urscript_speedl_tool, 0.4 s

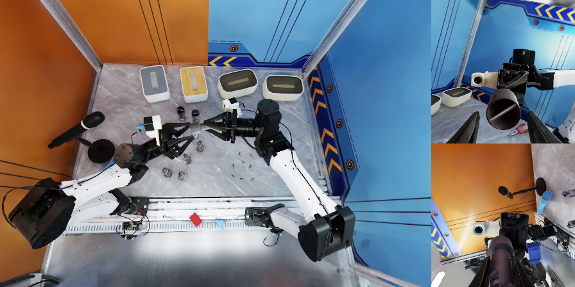R 4 533 249, -99 10 8, 9 98 -20, 24. L -57 544 230, 88 -34 33, 22 -33 -92, 54. Camera 849, 5 94 33, 100 -5 0

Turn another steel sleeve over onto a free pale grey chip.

speedl(in_tool([-0.001, -0.001, 0.000, 0.00, 0.00, 0.00]), a=5) # right
rq_move(221) # right
speedl(in_tool([-0.008, 0.000, 0.027, 0.02, 0.00, 0.00]), a=5) # left
rq_move(108) # left
